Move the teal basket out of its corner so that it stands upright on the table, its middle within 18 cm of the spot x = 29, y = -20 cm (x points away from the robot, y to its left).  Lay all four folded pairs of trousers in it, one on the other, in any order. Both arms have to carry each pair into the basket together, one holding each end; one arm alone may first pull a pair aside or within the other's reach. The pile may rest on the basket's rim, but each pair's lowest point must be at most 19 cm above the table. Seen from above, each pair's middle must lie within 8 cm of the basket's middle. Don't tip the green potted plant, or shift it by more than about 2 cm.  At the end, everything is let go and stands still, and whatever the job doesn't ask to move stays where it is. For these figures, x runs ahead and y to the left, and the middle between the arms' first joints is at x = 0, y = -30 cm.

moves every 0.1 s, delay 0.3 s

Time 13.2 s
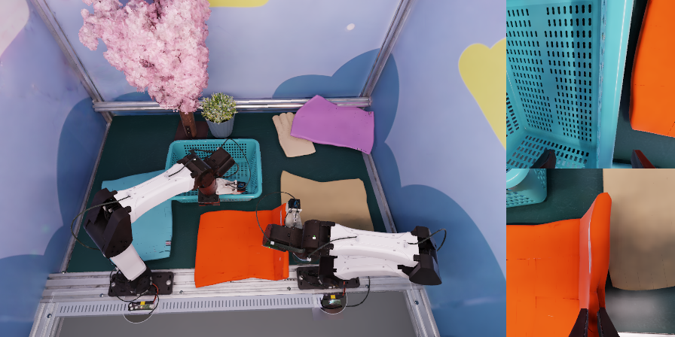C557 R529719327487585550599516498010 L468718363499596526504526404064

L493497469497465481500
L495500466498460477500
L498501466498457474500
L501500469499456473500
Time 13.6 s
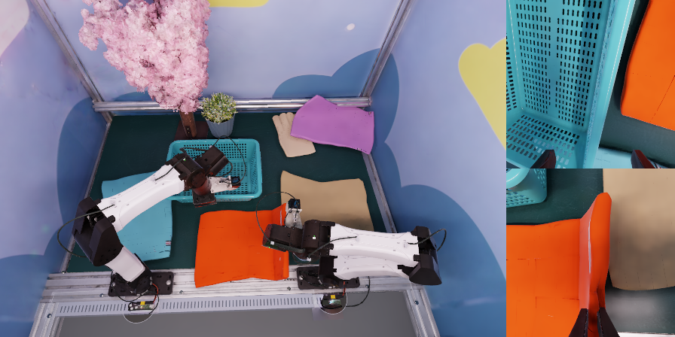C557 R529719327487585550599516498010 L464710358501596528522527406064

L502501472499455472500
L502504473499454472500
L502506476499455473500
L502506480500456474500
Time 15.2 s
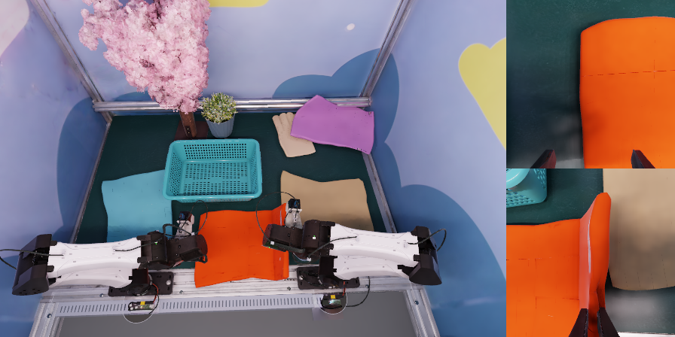C557 R529719327487585550599516498010 L456733323519587546598481496064

L501500503501497499500
L500500502
hold
hold
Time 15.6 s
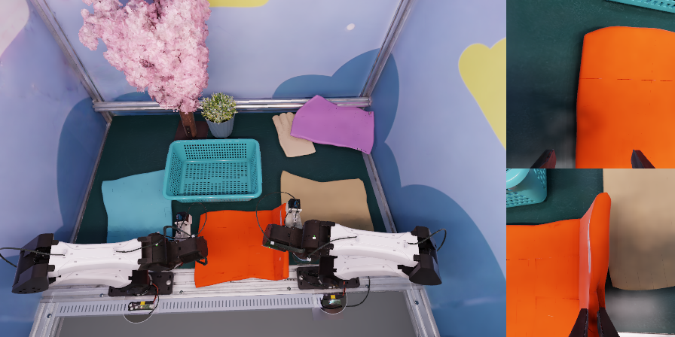C557 R529719327487585550599516498010 L457733323520585548597475503064

hold
hold
hold
hold
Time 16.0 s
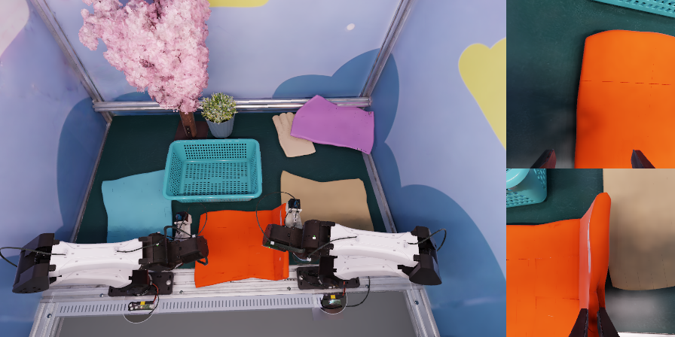C557 R529719327487585550599516498010 L457733324520585549597475504064

L502510500500501500494
L504521500500501500494
L505526500500501500488
L507524501500501499488
L509512501501501497488
L509504501501501496488
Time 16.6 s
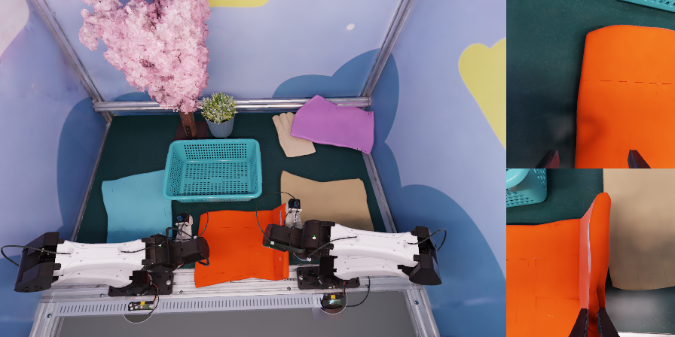C557 R529719327487586550599516498010 L456737324519585549597476504057

L507499501501501497488
L503500501500500499488
L501501501500500500488
L500501500500500500488
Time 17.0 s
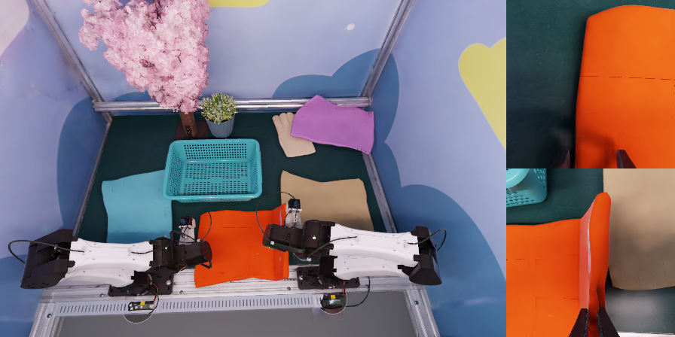C557 R529719327487586550599516498010 L458741324520585549597475503038

L500500500500500500488
L499500500500500500488
L499500500500500500490
L499500500500500500492
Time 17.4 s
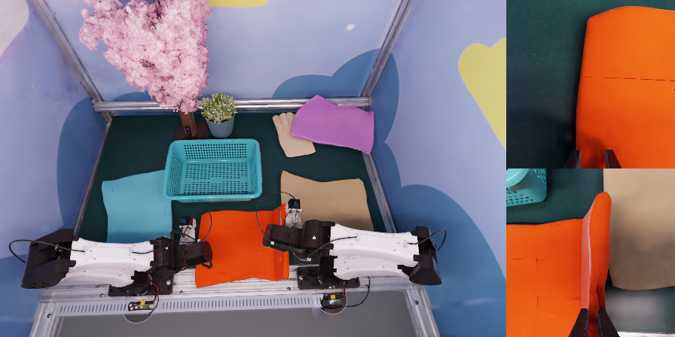C557 R529719327487586550599516498010 L458741324520585549597475503020

L500500500500500500494
L500500500500501500495
L500500500500501500495
L500500500500501500504
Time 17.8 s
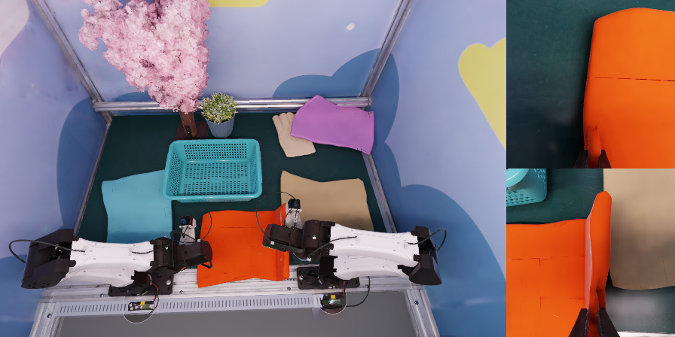C557 R529719327487586550599516498010 L458741324520585550597475503010

hold
hold
hold
R502497501 L498490499500500500490
R504495501 L497479499
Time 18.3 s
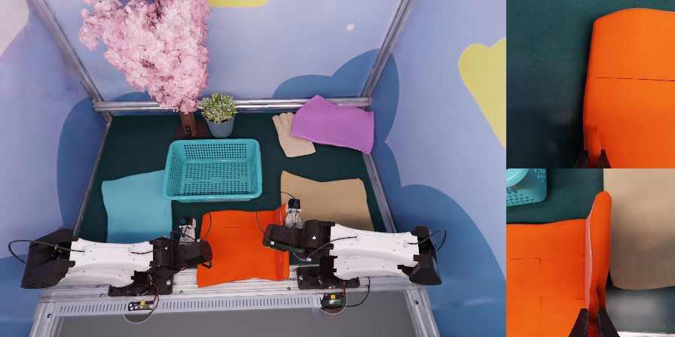C557 R529719327487586550599516498010 L458741324520584550597475503009

R505492501 L496463499
R507490501 L494453500
R507490500500499501490 L492452499499500501491
R507492500 L488457499
